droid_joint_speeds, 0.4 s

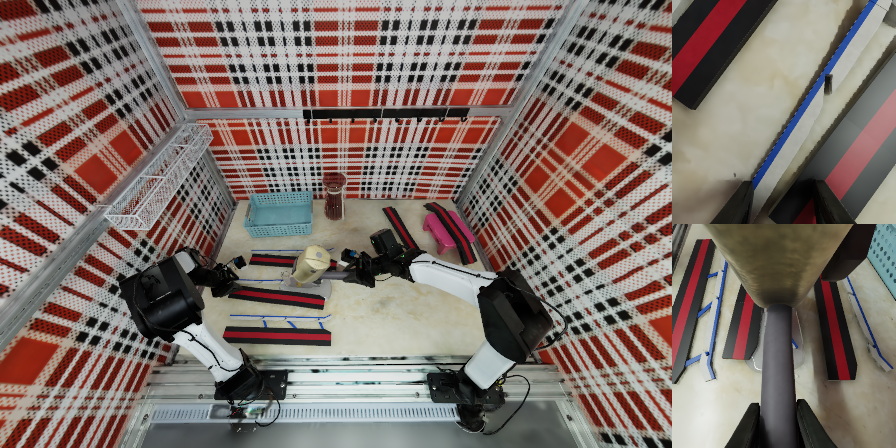R joints 35 102 64 -15 -38 -39, 296 29 114, 4 79 -62, 100 -6 -1, 24. L joints 37 112 68 -50 29 97, 307 438 20, 24 -41 -88, -85 -52 1, 41. Camera -43 58 798, 64 1 -77, 1 -100 0

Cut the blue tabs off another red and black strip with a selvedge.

[-0.31, -0.20, -0.21, -0.28, -0.21, -0.36, 1.00, 0.00, 0.00, 0.00, 0.00, 0.00, 0.00, 0.52]
